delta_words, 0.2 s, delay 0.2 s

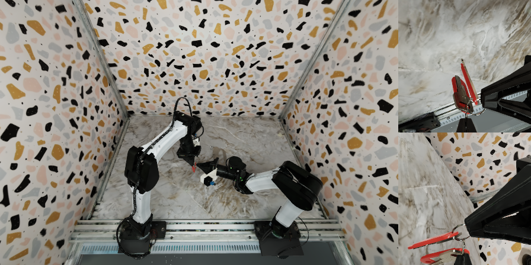R 19 722 399, -94 12 32, 4 -89 45, 2. L -15 702 397, 19 94 -27, 94 -26 -24, 2. Camera 874, 2 76 64, 100 -3 0

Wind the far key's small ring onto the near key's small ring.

R right 8 down 13 near 8 tipnear 2 tipright 2 close 2 L left 1 tipaway 0 close 2
